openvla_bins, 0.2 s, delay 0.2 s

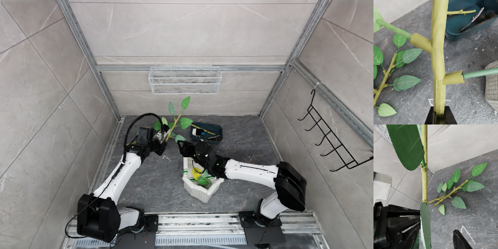R -24 96 787, -63 -40 67, 66 18 73, 37. L -124 102 835, 38 -1 93, 80 51 -32, 9. Camera 902, 1 -65 -76

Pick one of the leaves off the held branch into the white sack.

127 128 126 128 126 128 0 127 128 129 127 128 128 0
